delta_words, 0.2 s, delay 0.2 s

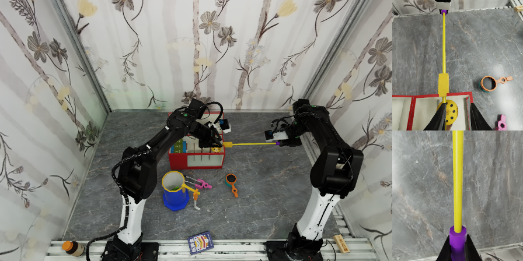R 408 757 547, -12 98 16, -5 -16 99, 15. L 107 698 507, 75 66 1, -3 5 -100, 31. Camera 891, 1 77 63, 100 -1 0

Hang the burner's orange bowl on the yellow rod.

R close 15 L right 8 up 9 near 65 tipaway 11 cw 10 tipleft 5 open 7
